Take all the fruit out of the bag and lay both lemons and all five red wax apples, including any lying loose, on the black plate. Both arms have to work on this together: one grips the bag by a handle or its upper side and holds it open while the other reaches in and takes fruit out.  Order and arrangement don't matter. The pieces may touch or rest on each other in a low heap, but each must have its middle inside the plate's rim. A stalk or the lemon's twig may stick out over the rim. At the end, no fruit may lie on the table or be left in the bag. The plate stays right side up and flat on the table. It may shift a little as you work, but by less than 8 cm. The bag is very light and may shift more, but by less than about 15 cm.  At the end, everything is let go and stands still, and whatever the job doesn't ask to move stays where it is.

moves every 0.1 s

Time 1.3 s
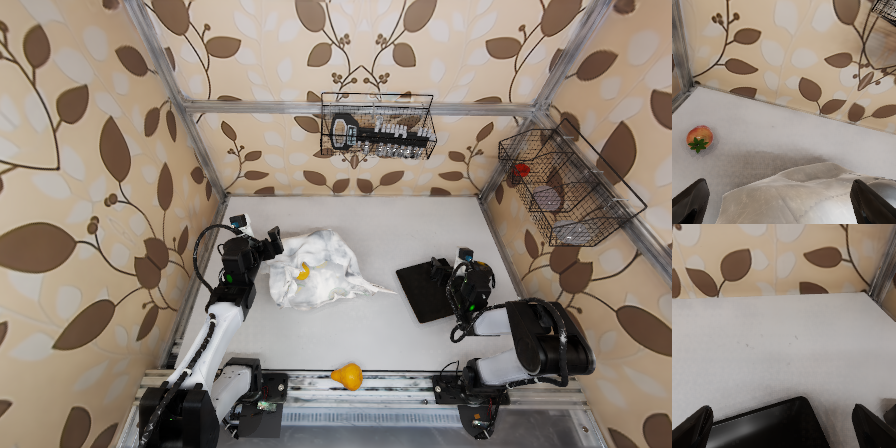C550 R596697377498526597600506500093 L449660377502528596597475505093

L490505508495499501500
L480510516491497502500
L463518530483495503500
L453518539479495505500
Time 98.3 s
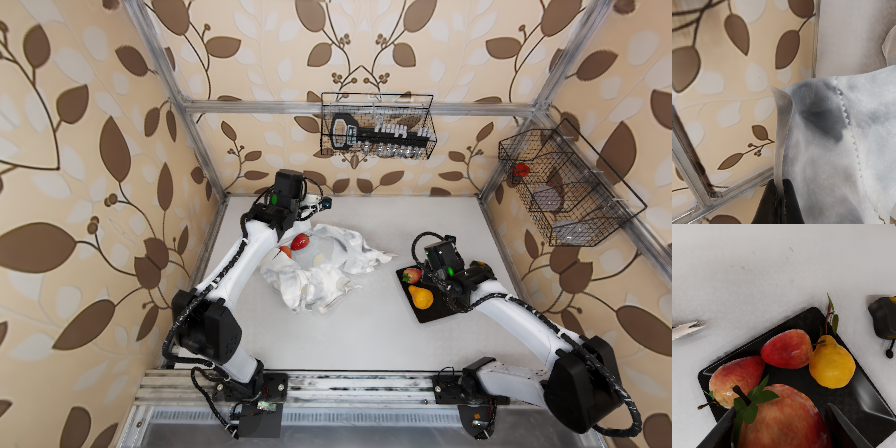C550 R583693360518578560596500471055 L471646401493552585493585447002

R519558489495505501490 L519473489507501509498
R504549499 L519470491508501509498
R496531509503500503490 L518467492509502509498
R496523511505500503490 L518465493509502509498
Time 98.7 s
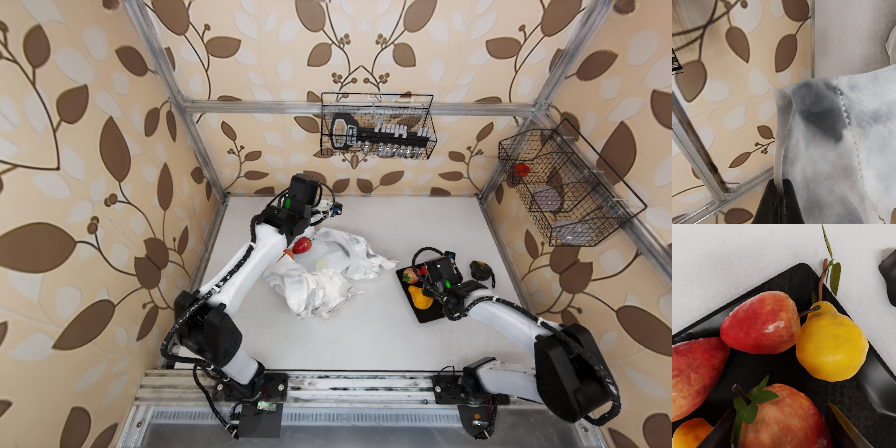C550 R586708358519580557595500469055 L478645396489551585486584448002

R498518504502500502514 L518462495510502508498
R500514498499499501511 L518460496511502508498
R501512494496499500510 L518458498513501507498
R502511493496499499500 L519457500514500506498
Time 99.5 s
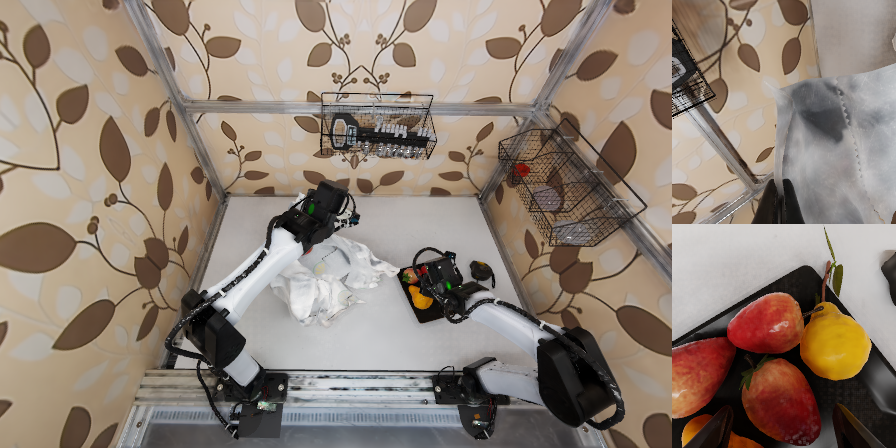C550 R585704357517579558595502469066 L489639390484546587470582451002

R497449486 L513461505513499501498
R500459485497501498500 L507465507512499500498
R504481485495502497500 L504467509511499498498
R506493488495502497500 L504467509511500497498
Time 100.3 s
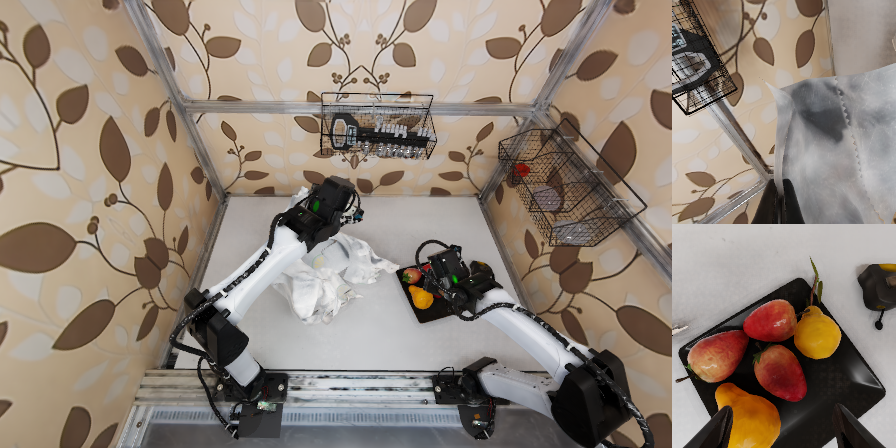C550 R584693353518581556595500469066 L490633390482540590468584456002

R501492501 L505487506507501496498
R501494502 L504491504505501497498
R500496502 L503494503503500497498
L502498501
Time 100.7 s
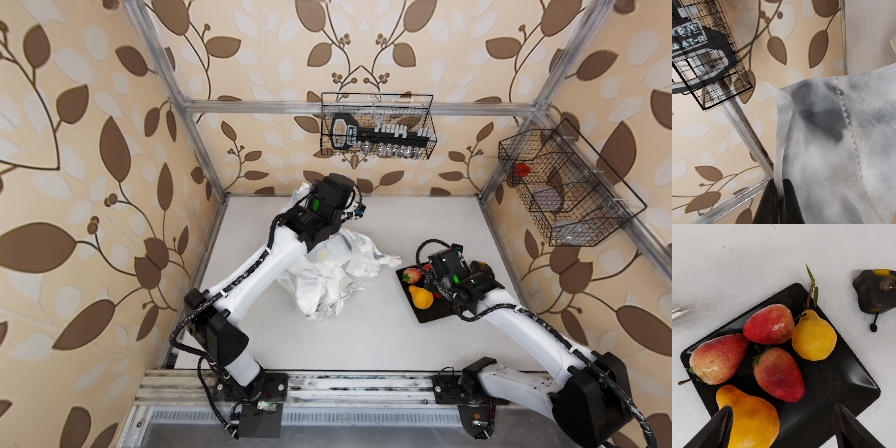C550 R585691354519580557595500468066 L491630391483536592469586460002

hold
hold
hold
hold
hold
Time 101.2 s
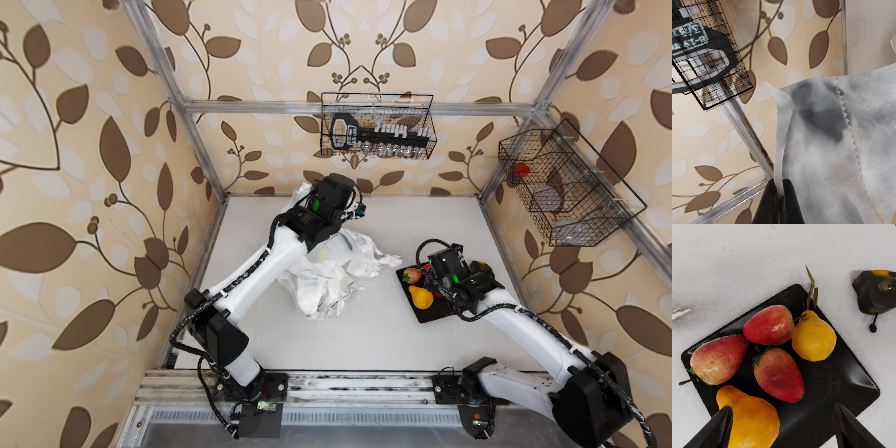C550 R585691354519580557595500468066 L491630391483536592470587460002

hold
hold
hold
hold
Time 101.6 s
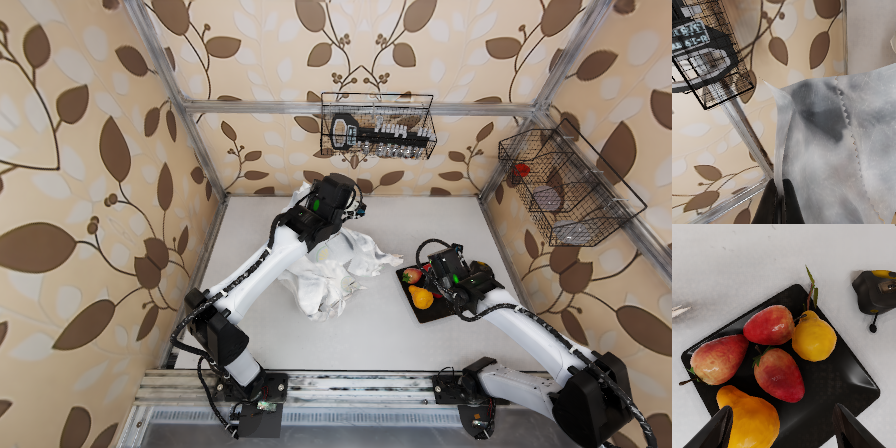C550 R585691354519580557595500468066 L491630391483536592471587460002

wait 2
L500501498501501502498
L501501497502501504498
L503501496505500506498
L503500494506500507498
L501496494508500507498
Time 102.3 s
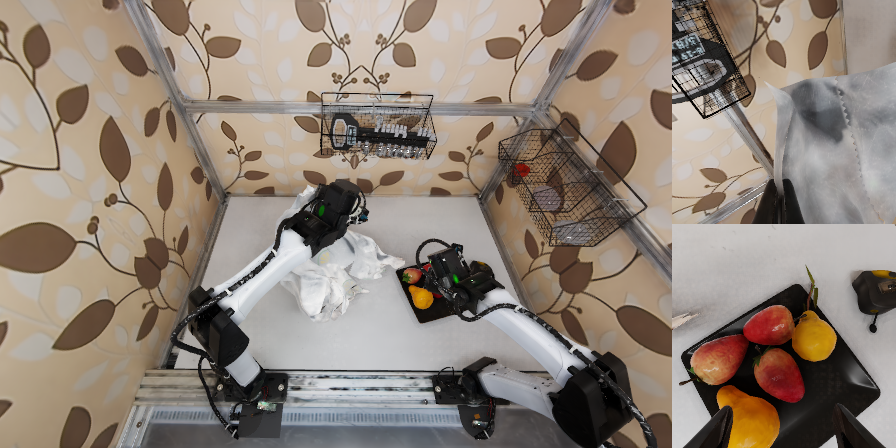C550 R585691354519580557595500468066 L494633391482534592465585462002

L499490493509500506498
L497486493510499504498
L497484493510499504498
L496485494509499503498
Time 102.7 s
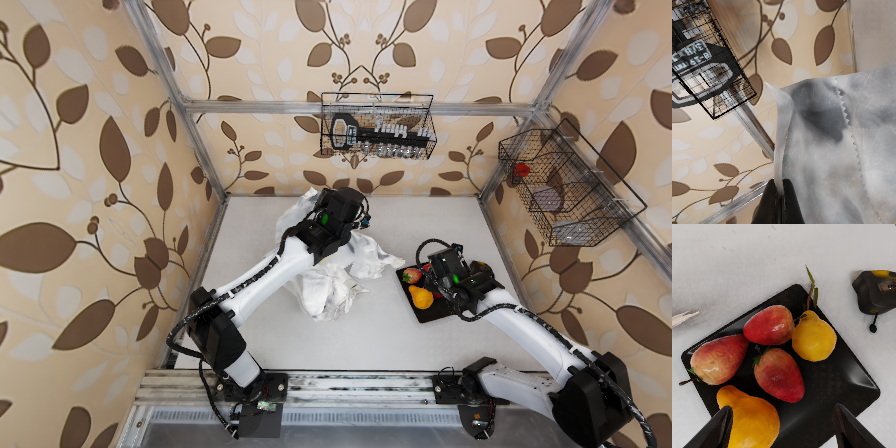C550 R585691354519580557595500468066 L495633390481528594460585466002

L496487494508499503498
L495488495507499502498
L495489496505500501498
L494489496504500500498
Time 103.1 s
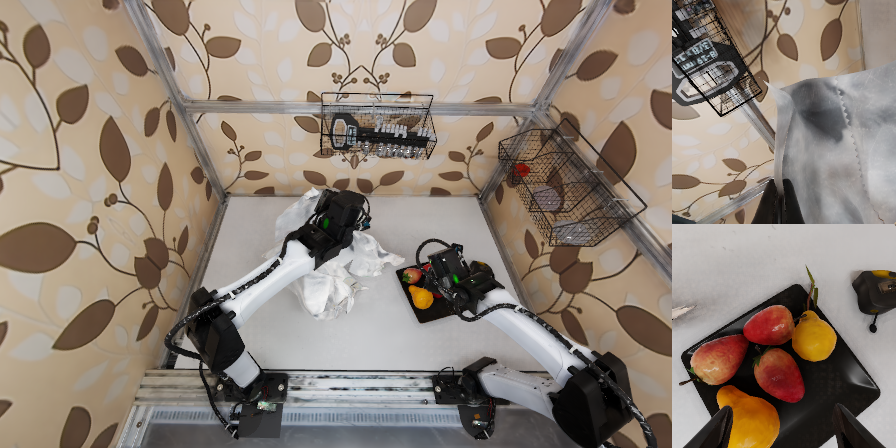C550 R585691354519580557595500468066 L496632389480524595457585470002

L494490496503500499498
L493491496503499499498
L493492496
L494493496
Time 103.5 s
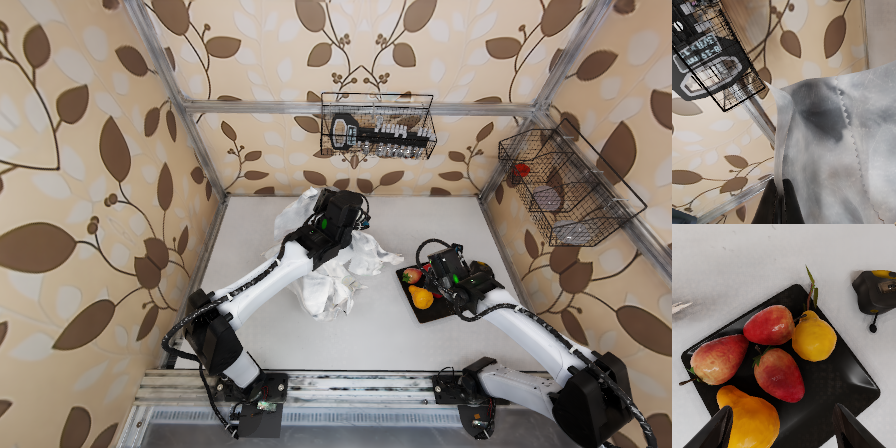C550 R585691354519580557595500468066 L495631389480522596458586472002

L496496498
hold
L500502501
L500503501
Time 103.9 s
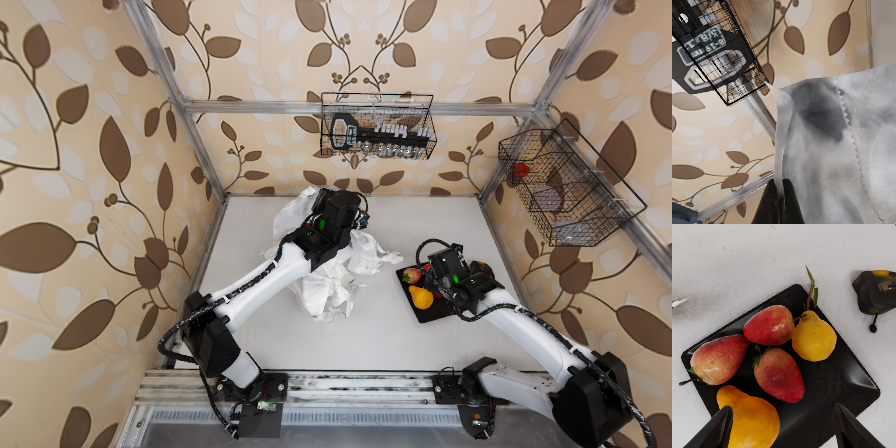C550 R585691354519580557595500468066 L494629388480520596458587473002

L500502501
L500502501
L501502501
L501502500
L501502500
L501502501
L500502501
R489499500501493501500 L501497497
R478499499502486501500 L502492494500501499498
R460497498503474501500 L501487491501500499498
R449497496505466501500 L502482488
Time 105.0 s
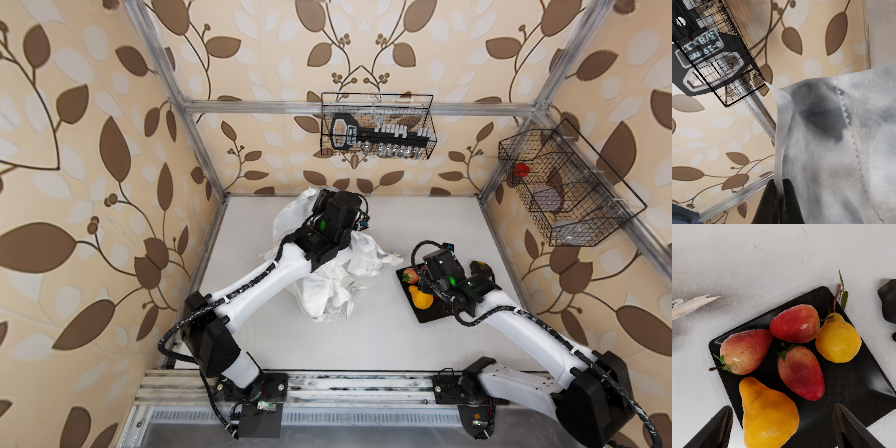C550 R576690354508579561599503483066 L495630387480521596457586472002

R440497495506459501494 L501476486503500497498
R437499494506456500494 L500472485504500495498
R434498495507455500495 L498471485504500495498
R432498495507454500500 L498471485504499495498
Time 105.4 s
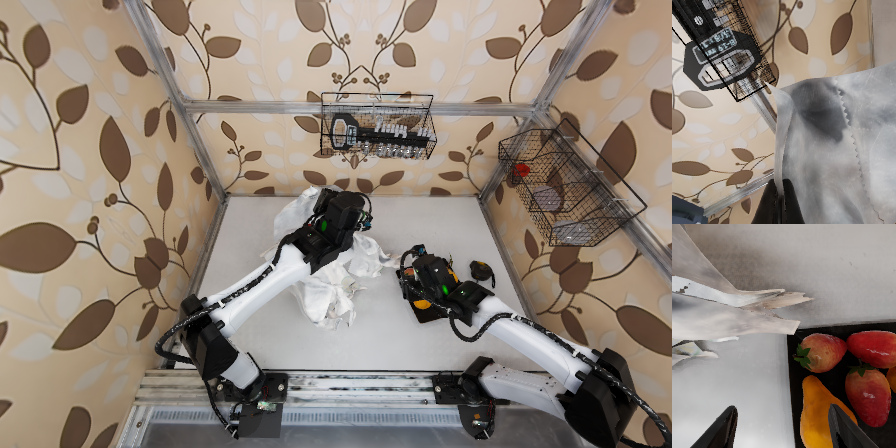C550 R556688352480575563597504526060 L496625384481520596458587474002

R434500495507454500500 L498472485503499495498
R435500495507455500500 L498475486503499496498
R446495496507463502500 L497481489502500497498
R455491497507469503500 L496486492502500497498
